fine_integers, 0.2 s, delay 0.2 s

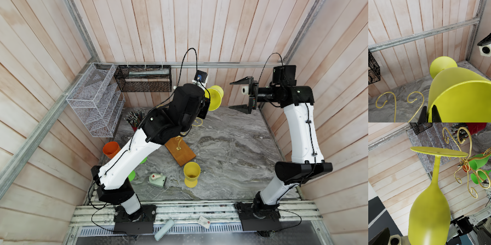R 341 -139 480, 22 95 -21, -46 -9 -88, 91. L 305 -2 510, 88 -38 -26, -42 -91 -8, 4. Camera -124 66 882, 63 -1 -78, -2 -100 0
34064,-13857,47980,-16841,5898,1526,9057,30455,-166,50984,22802,-5669,17693,354

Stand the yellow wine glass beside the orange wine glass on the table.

34422,-13823,47251,-16867,6012,1811,9196,27771,-2433,44240,25148,-5820,13896,0
